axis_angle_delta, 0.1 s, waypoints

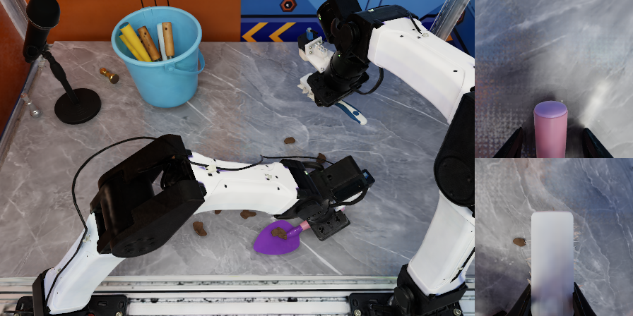R 408 -191 154, 33 2 -94, 50 -85 16, 32. L 198 -189 16, 24 -40 -89, -89 -45 -4, 58. Camera -116 4 720, 55 -1 -84, -1 -100 0

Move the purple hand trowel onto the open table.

right position: 0.0 0.0 0.0; rotation: 0.39 -0.08 0.92 0.7; gripper: 0.0
left position: 0.1 0.0 0.2; rotation: 0.15 -0.94 0.30 0.6; gripper: 5.8
